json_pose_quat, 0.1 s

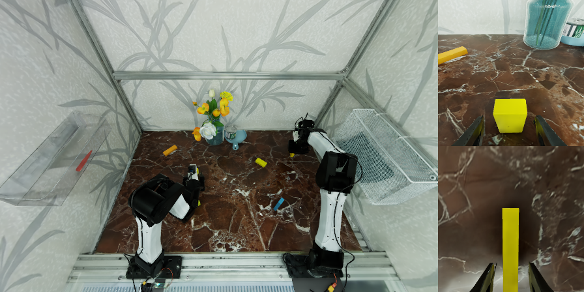R 548 -380 27, 32 -5 -94, -17 -99 0, 40. L 391 180 39, 95 3 -31, 3 -100 0, 56. Camera -49 58 796, 64 0 -77, 0 -100 0
{"right": {"position": [0.548, -0.380, 0.027], "rotation": [0.012, 0.983, -0.082, 0.166], "gripper": 0.040}, "left": {"position": [0.391, 0.180, 0.039], "rotation": [0.009, -0.809, -0.015, -0.587], "gripper": 0.056}}

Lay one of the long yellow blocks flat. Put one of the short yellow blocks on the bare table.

{"right": {"position": [0.554, -0.380, 0.031], "rotation": [0.012, 0.981, -0.081, 0.179]}, "left": {"position": [0.395, 0.180, 0.043], "rotation": [0.009, -0.804, -0.012, -0.594], "gripper": 0.055}}
